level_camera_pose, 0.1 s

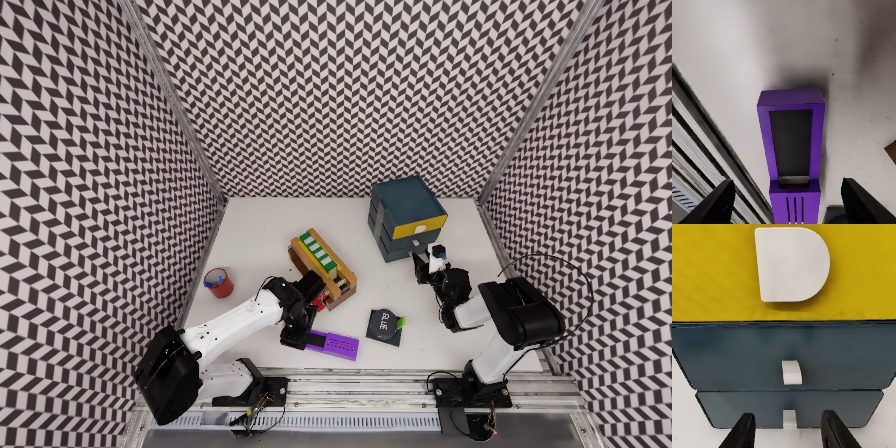R 280 788 495, -27 15 95, 96 -1 27, 43. L -97 816 249, 11 99 -4, 28 1 96, 67. Camera 901, -1 78 62, 100 1 0
R570697374473515595596499527043 L476704312511599496528501596067

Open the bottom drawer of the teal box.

R571709370474527593596499527036 L476704312511599496528501596068
